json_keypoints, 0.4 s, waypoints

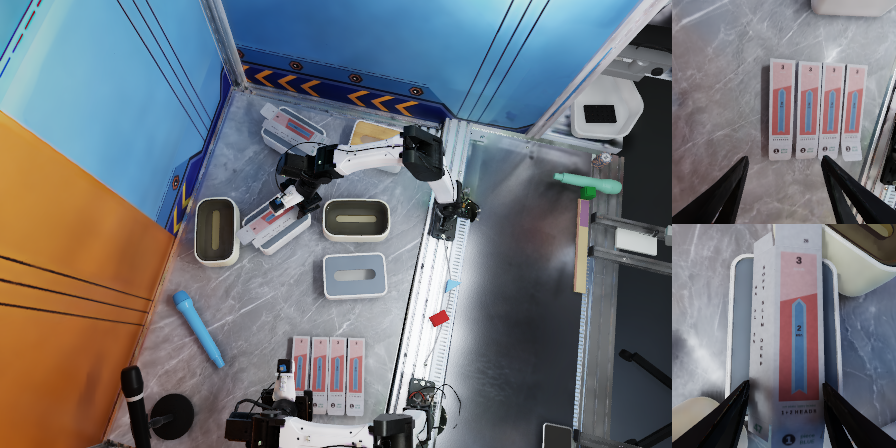R 461 -195 79, 37 35 -86, 76 -64 7, 71. L 339 302 135, -4 -36 -93, -98 -18 11, 75. Camera 250 190 1299, 6 -28 -96, -98 -20 0
{"right": {"points": [416.6, -237.0, 182.6, 426.0, -166.2, 76.0, 495.1, -224.5, 81.9]}, "left": {"points": [343.5, 344.2, 246.8, 292.1, 292.9, 140.0, 385.4, 310.1, 129.5]}}

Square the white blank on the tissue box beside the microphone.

{"right": {"points": [420.3, -242.9, 192.1, 429.1, -174.4, 87.3, 484.9, -221.9, 86.6]}, "left": {"points": [340.4, 342.8, 252.3, 288.1, 290.4, 146.2, 382.3, 307.1, 135.3]}}
